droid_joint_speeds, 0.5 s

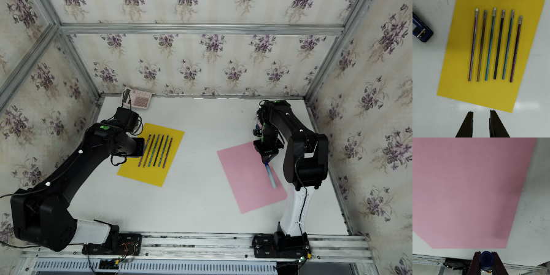R joints 6 119 96 -86 2 -8, 315 -272 81, -30 -6 -95, 25 -97 -2, 11. L joints -15 81 67 -56 -4 -13, 304 238 154, 36 0 -93, 0 -100 0, 15. Camera -118 -30 868, 57 0 -82, 1 -100 1

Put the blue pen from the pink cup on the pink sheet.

[-0.01, -0.12, -0.45, 0.52, -0.02, -0.02, 0.92, 0.00, 0.00, 0.00, 0.00, 0.00, 0.00, 0.82]
